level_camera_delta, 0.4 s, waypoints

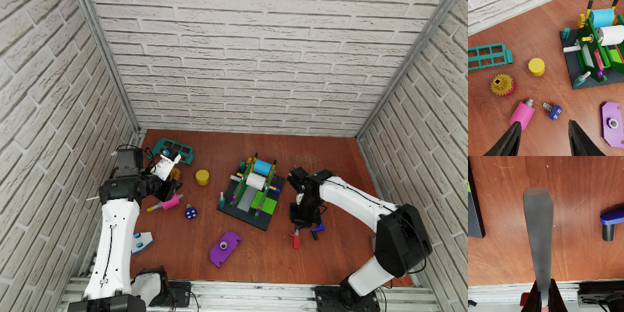R 258 815 316, -8 97 -21, 98 4 -19, 9. L -173 656 400, 38 73 57, 84 0 -55, 49. Camera 905, 3 79 61, 100 -4 0

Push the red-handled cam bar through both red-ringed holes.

R524470535502458497491 L500500500500500500501
